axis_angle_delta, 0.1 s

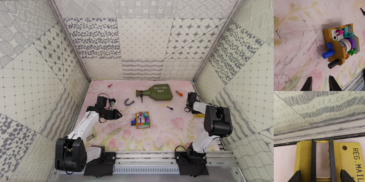R 354 -467 60, 26 -71 -66, -93 1 -37, 56. L 249 189 129, 25 -60 -76, -17 -80 57, 26. Camera -128 62 882, 63 0 -77, 0 -100 0

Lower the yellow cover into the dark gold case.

right position: -0.2 0.1 -0.2; rotation: 0.84 0.37 0.41 0.5; gripper: 5.6
left position: 0.0 0.0 0.0; gripper: 2.5
